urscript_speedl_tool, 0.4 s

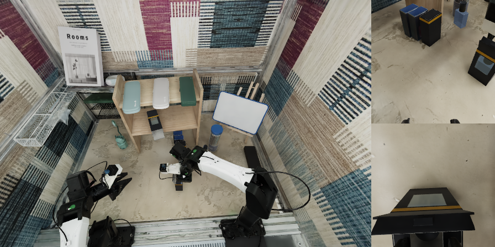R -31 773 298, -31 95 1, 3 0 100, 32. L -264 690 264, 64 43 64, 71 1 -71, 31. Camera 900, 0 77 64, 100 0 0

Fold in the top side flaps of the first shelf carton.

speedl(in_tool([-0.005, 0.003, 0.026, 0.00, 0.01, 0.00]), a=5) # right
rq_move(168) # right
speedl(in_tool([0.000, 0.000, 0.000, 0.00, 0.00, 0.00]), a=5) # left
rq_move(194) # left
